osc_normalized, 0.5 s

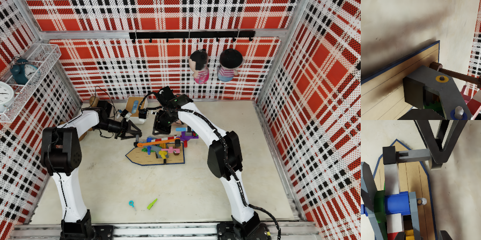R 391 48 179, 8 56 -83, 100 -7 5, 28. L 421 150 115, 5 -82 -57, 0 -57 82, 40. Camera -133 -64 879, 64 0 -77, -1 -100 -1

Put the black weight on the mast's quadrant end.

[0.000, 0.000, 0.000, 0.000, 0.000, 0.000, 0.39, -0.045, -0.005, 0.007, 0.000, -0.021, 0.002, 1.00]
